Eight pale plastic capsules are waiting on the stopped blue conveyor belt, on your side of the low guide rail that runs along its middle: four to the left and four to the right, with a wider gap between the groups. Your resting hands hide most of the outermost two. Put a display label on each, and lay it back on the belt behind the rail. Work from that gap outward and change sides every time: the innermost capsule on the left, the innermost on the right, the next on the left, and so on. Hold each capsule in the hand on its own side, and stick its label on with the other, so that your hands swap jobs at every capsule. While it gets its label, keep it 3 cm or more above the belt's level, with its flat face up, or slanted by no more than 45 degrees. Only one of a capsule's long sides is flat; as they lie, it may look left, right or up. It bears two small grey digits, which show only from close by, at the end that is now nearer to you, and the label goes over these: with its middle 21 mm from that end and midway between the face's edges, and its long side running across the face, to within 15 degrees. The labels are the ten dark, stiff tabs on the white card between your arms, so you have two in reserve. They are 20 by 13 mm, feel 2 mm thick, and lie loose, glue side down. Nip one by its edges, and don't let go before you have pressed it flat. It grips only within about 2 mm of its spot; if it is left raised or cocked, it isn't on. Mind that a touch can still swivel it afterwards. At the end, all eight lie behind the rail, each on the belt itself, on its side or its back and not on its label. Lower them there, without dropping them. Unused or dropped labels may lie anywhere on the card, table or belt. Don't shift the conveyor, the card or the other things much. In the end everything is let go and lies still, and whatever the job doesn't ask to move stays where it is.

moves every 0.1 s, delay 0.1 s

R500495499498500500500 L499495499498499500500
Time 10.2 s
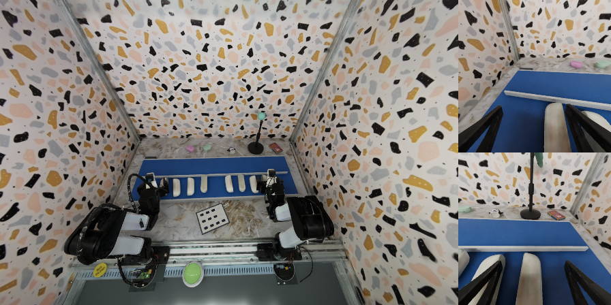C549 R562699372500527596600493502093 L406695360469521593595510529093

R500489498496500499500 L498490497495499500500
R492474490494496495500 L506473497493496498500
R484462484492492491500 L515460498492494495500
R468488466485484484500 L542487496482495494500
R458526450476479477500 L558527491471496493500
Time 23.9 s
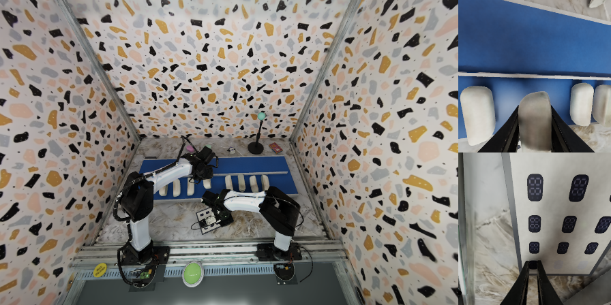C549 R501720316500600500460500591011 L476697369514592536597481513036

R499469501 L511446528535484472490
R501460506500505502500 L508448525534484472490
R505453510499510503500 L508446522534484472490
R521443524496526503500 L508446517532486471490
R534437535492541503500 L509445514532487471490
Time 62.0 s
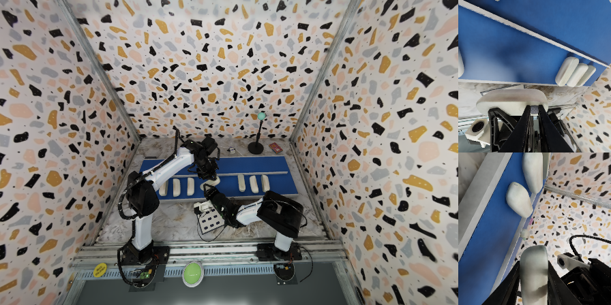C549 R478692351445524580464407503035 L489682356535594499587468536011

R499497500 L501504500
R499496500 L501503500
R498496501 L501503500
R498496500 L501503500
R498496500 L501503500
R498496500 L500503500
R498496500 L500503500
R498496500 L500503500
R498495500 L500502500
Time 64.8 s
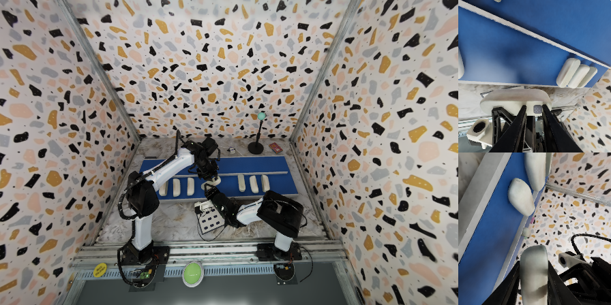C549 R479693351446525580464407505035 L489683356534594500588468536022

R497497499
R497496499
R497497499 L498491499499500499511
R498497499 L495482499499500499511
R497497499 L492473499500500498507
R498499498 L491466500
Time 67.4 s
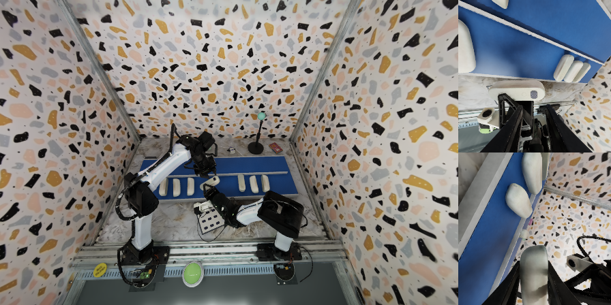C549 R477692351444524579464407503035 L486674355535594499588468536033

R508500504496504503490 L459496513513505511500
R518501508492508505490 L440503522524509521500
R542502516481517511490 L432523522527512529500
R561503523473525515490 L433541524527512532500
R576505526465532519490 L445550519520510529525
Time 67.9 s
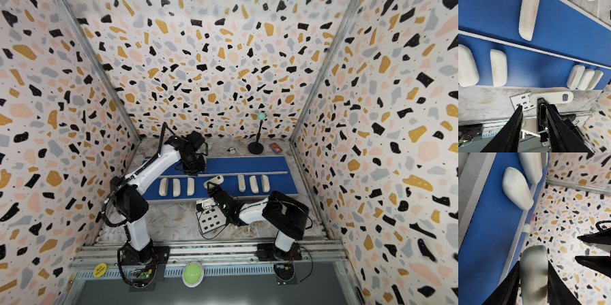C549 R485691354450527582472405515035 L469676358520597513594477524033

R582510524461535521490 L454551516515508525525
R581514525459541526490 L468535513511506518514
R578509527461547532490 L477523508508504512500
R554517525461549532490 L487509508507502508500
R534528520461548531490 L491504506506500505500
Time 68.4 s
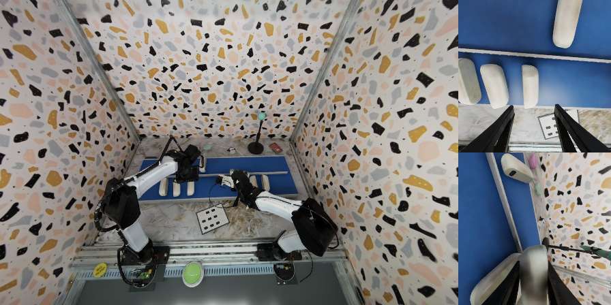C549 R518687371485551585524418553035 L455692359499598521599498513059

R515539518460546528490 L493503505504500505500
R510547515458545525490 L493504503503499504500
R512542513458547523490 L493504502502499504500
R513534512459548523490 L493505502502499504500
R511525523465544521490 L494504501501499504500
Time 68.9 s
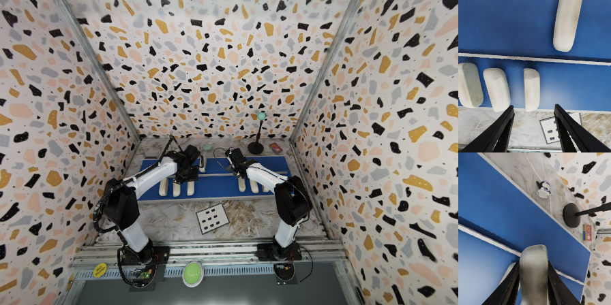C549 R524695387506580560578459547035 L454692360498597524599499513059

R509521533470539519490 L496502501
R506526536477528513490 L498501501
R503532533482519509490
R499539510483510504490
R497541494483504500490
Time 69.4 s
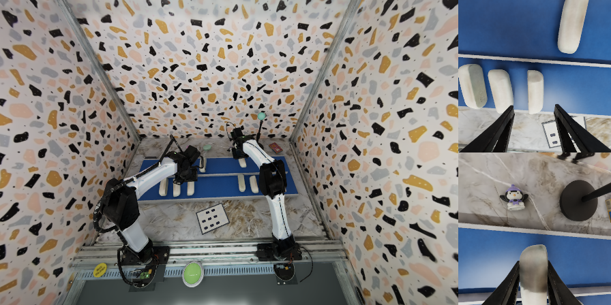C549 R526700411508591540598486514035 L453692360495597525599502513059

R497534484485501499490
R497525485488499499490
R496516487491499499490
R496511489492499500490
R496510489492499500490
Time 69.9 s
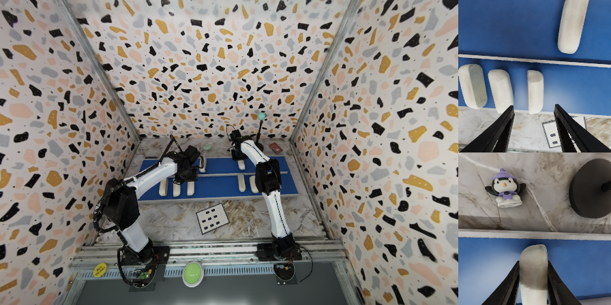C549 R526708411509594533598486512035 L453692360495597525599502513059

R496511488492498499490
R497512487492498499490
R498513486492498499490
R498512488492498499490
R499508490494499499490
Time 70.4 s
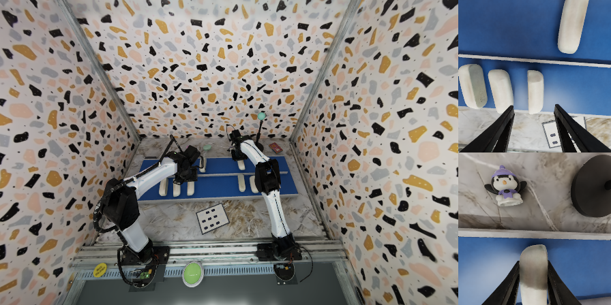C549 R526709410509595530598487512035 L453692360495597525599502513059

R499504493496499499490
R501504494497499499490
R500503496
R500503497
R500503497
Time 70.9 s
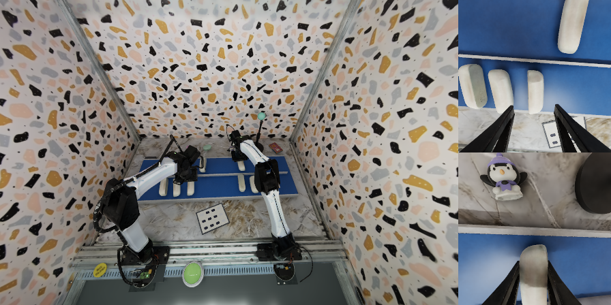C549 R526710409509596528598487513035 L453692360495597525599502513059

R500503498
R500503498
R500503498
R500502498
R500502498
R500502498
R500502498
R500502498
R500502499
R500502499
R500502499
R500502499
R500501499499500500517 L502511503499500504500
R500500499500500500517 L503521507499500509500
R500500500500500500513 L501532511499500511500
R500496504 L501534515502500512500
R500483506506501502500 L499526517505499507500
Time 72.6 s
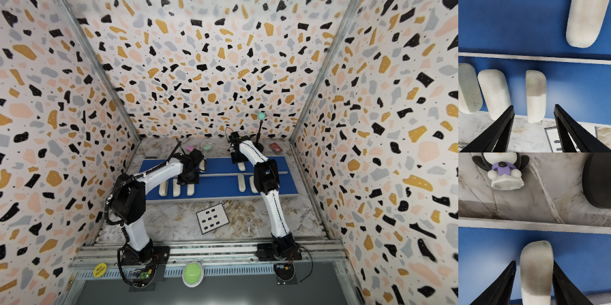C549 R526712407511597524598486515051 L453701360488597519599510512059

R500473505508501503500 L496522516506499505500
R499459504511500503500 L495517514505499503500
R498446503514500503500 L495514514505499502500
R497435505517500504500 L497509512505500501500
R496428508519500504500 L496506510504500502500
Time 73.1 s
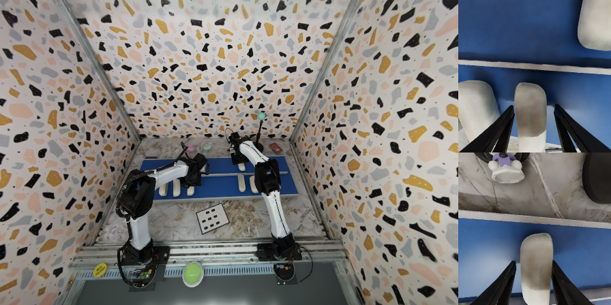C549 R525708404510596525598486516051 L454711363484597520598513512059

R495433504518496503500 L495502509504499502500
R494444497516492502500 L495501508504499502500
R486464473509479499500 L495501508504499502489
R477477455505468497500 L495501508504499502489
R470485443502460496500 L494501507503499502482
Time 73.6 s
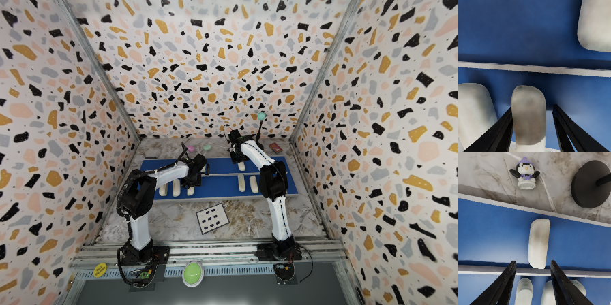C549 R523698396507595530595484527051 L454711364485597521599513511051

R465486440501457497500 L494501506502499502487
R465487441500455498476 L495500505502499502476
R467490439499454498476 L497500503501500501482
R469491436497453499488 L497491501500500502484
R471492433496453499500 L496483499499500502484
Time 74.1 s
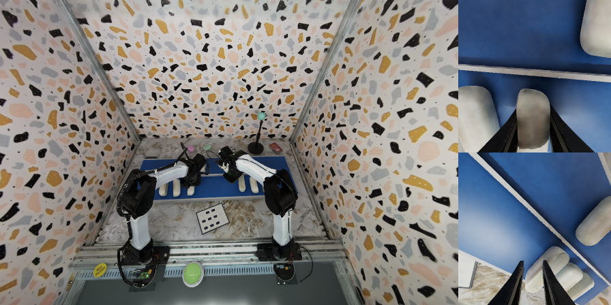C549 R512702365501598520563484576027 L453711365484596523598514512036

R472490432496454499500 L496461498499500502484
R475490430495455499500 L498440499
R474490430495455499500 L501436502501500499490
R472491432495455500500 L500443500502500499490
R467495439497459502500 L497461494
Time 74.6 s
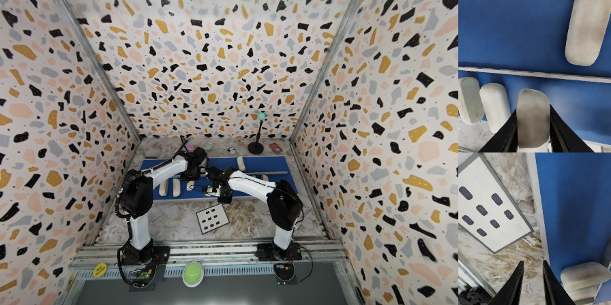C549 R502704335499600509506491599027 L453700367482596523598515512036

R463500445499464505500 L496473492
R474509461499474504500 L497478493
R485518475499482503500 L499478496502500498490
R495521488498490501500 L500477498503500497490
R500523494498494499500 L501477499504500497490
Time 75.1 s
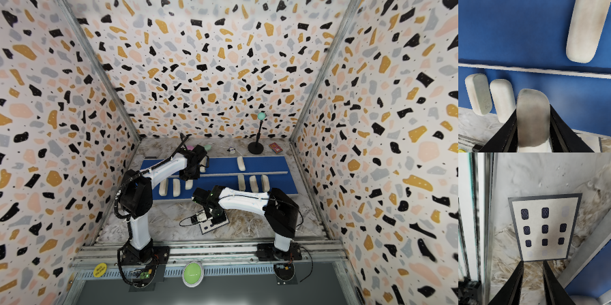C549 R493709315499600503465497594027 L452697366480596520598517512036

R499517496498496500500 L501479499504500497490
R498510497499497501500 L502485500503500498490
R496503499500498503500 L501494500
R495499500500499503500 L501502500
R495498501500500503500 L501504499
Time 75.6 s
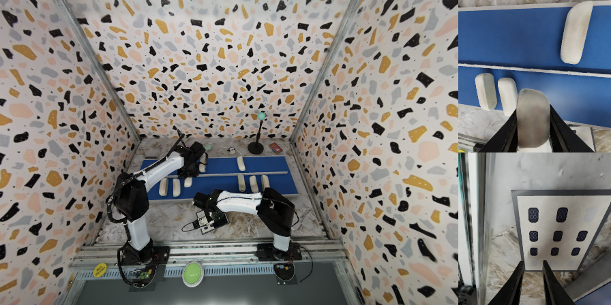C549 R495715313503600501461500592027 L452691366483595524598514513036

R496498501 L501504499
R496498501 L501504500
R496498501 L501504500
R497498501 L501504500
R498498501 L501504500
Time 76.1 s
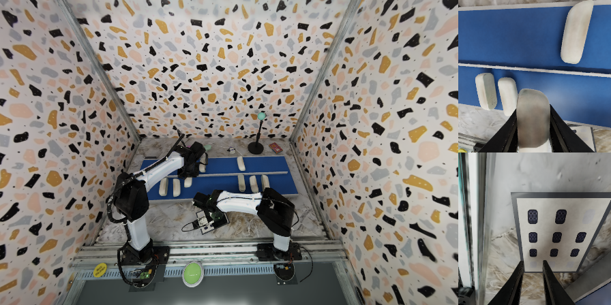C549 R494715313502600501461500592027 L452691366483595524598515513036

R498498500 L501504500
R499498500 L501504500
R500498500 L501504500
R500498501 L501504500
R500498500 L501503500
L500503500
L500502500
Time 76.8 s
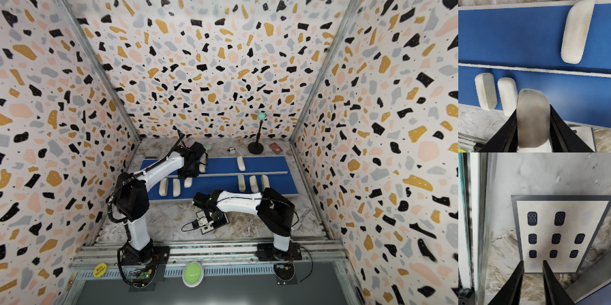C549 R494715313501600501461500592027 L452691366482596524598515513036

R500498500
hold
hold
hold
hold
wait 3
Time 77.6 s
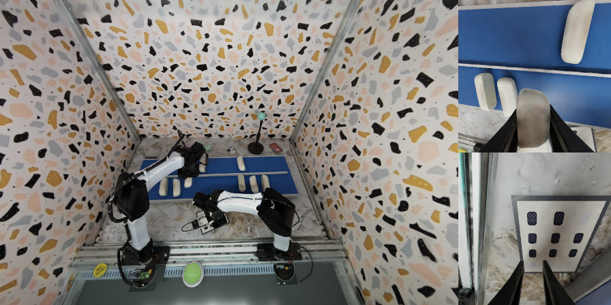C549 R494715313500600501461499592027 L452691366482596524598515513036

hold
R501504500
R501508500
R500511500
R498512501
R497511501
R497510501
R498510501
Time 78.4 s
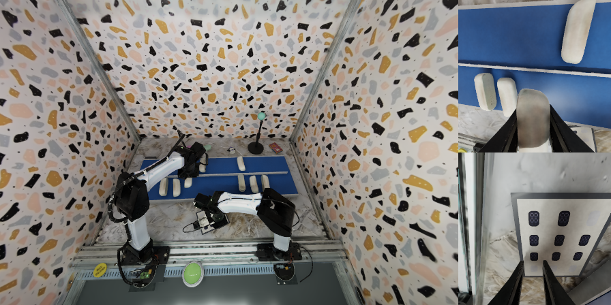C549 R495717313500600501461499592027 L452691366482596524598515513036

R498510501
R499511501
R499512500
R500511500
R500510500
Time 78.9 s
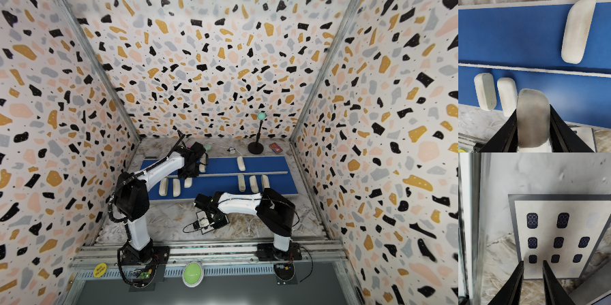C549 R494718313498600502461498592027 L452692366482596524598515513036

R500510500
R501510500
R501510500
R501508500
R501505500
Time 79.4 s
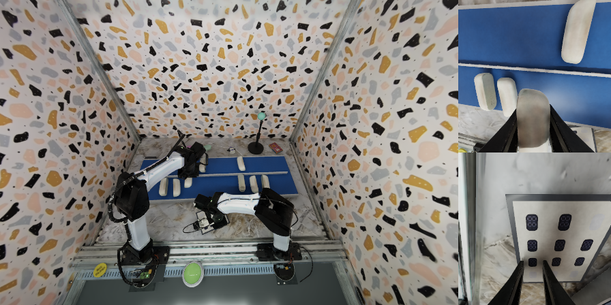C549 R494720313499600501461499592027 L452692366482596524598515513036

hold
hold
R500502500499500500480 L501499502502505501490
R500502500499500500480 L503499504505511503490
R500501501500500500491 L507496509511524507490
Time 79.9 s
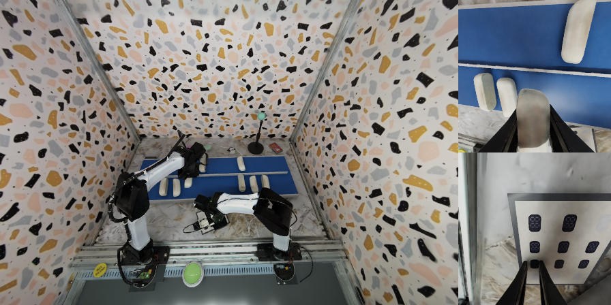C549 R494720313500600500461500592014 L452692366482596524598515512036

L510488514518536510490
R500493502 L516477518525546512490
R500484502 L520467523530551512490
R499477501 L523463526533554513490
R498470501 L526463526534555514490
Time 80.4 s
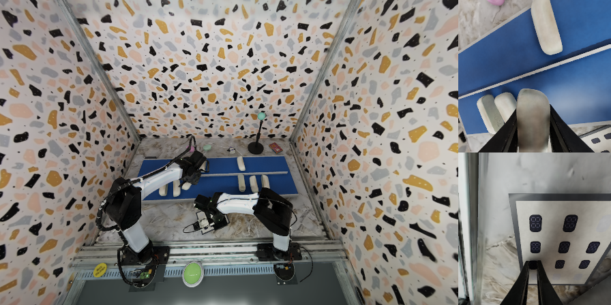C549 R494720312500600499461501592011 L455696365487590543591527470036

R504462504499505501500 L527464523534555514490
R511457506498510501500 L529463519534555513490
R531448516494528502500 L530463514533554512490
R546441524490543503500 L530464510532553510490
R551438530487557504500 L529465507531552509490
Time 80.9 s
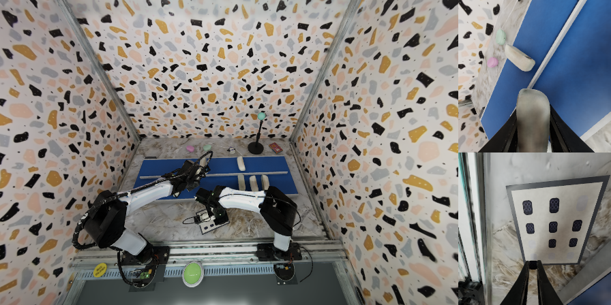C549 R499711317501600496474504597011 L460695366510576564549553430036

R548438530486563504500 L525467505531551508490
R527445524485566505500 L511458518535538509490
R512452518484567505500 L499450529539526510490
R495457516484566505500 L509441528545517510490
R486462518483566504500 L524437520549512510490
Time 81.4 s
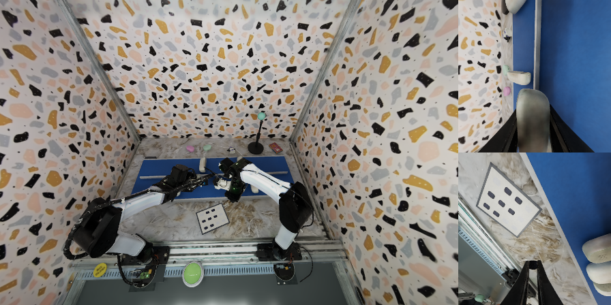C549 R511691334487598487558518580011 L459694368530562573502575434036

R481466522483564504500 L549442500549513510490
R481467525484564503500 L566447486548514509490
R482465527486561504500 L572461478542515508490
R482464529488559505500 L569475475536513508490
R481466531491554507500 L557484478529510506490
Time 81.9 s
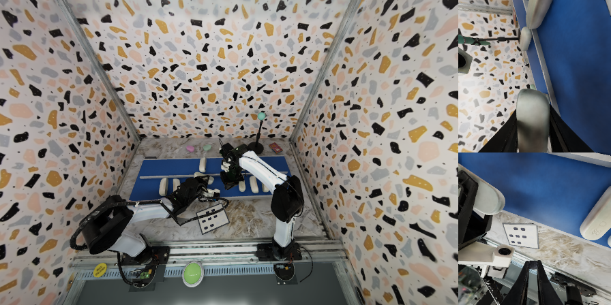C549 R504683345476596487593527523011 L481691360541540582473591469036

R480467533493549508500 L549486482523509503490
R476474522495537507500 L534482490518505499490
R473480511496527506500 L525480496514503496490
R477486501497516505500 L516473502511501492490
R479487497499509504500 L512469505510500491490
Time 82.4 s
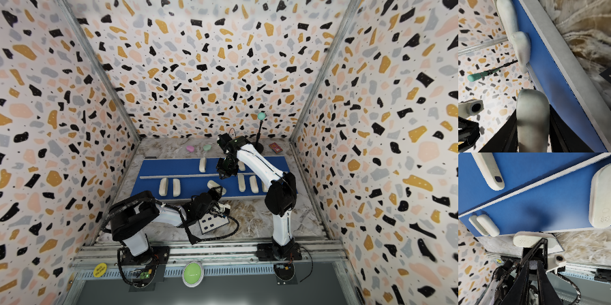C549 R496678355468594494592530474011 L496699351547535581456589487036

R486486498501505504500 L510467506509500490490
R491485501502503504500 L510469506508500490490
R495485503503502504500 L510470506508500490490
R496485503503501504500 L510470505507500490490
R496485503503501504500 L509472505507500491490
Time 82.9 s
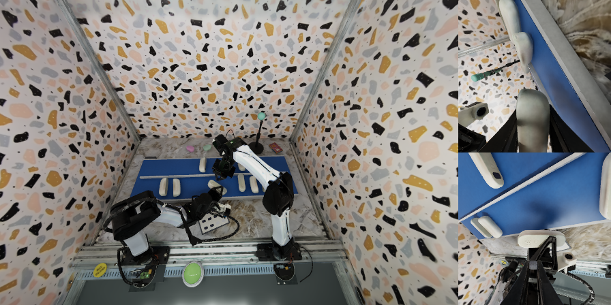C549 R493678353468594493591529469011 L497697351548532582458590490036

R496485503503501504500 L508476504505500492490
R497487502503501504500 L506482503504500494490
R498490501502500503500 L504489501502500496490
R499493499 L502494500
R500493499 L500498500
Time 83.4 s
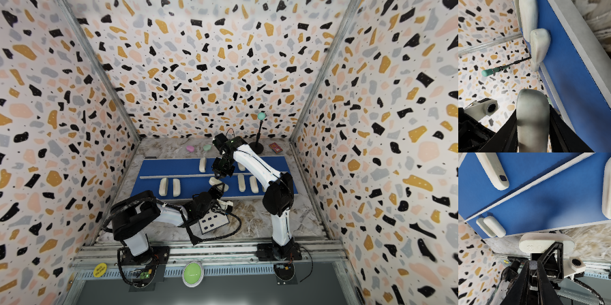C549 R492676354466594495590531469011 L499692353550525583463593494036

R500494499
R500494500
R500494499
R501495500
R500497500
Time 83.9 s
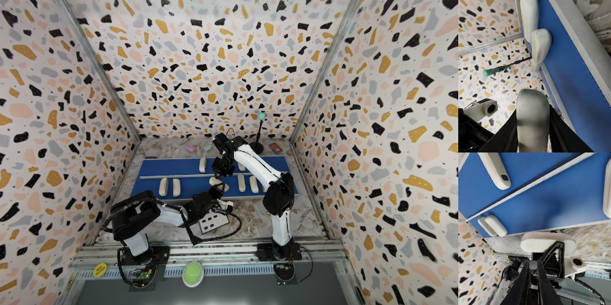C549 R491675354465593495589532469011 L499692353550525583463593494036

hold
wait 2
R500502501
R499503502
R498506503499501500500
R496509504498502500500
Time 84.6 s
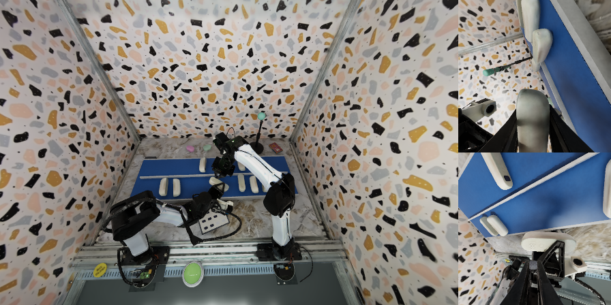C549 R491675354464593496589533469011 L499691353550524583464593495036

R496512505497502500500
R495514505497502499500
R496515504497501499500
R496516504496501498500
R497516503496501498500
